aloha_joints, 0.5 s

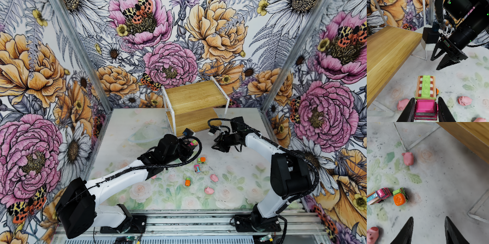R joints 11 98 65 -30 -31 -45, 367 -145 113, 28 57 -77, 90 -44 0, 44. L joints -46 76 51 1 2 1, 290 -4 228, 60 -67 -43, -75 -67 0, 27. Camera -126 42 893, 64 -1 -77, -1 -100 1
[-0.796, 1.334, 0.882, 0.009, 0.042, 0.019, 0.30, 0.194, 1.705, 1.134, -0.529, -0.536, -0.789, 0.49]

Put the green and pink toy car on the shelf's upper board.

[-0.959, 1.519, 1.451, -0.414, -0.558, -0.279, 0.25, 0.194, 1.705, 1.134, -0.529, -0.536, -0.789, 0.48]
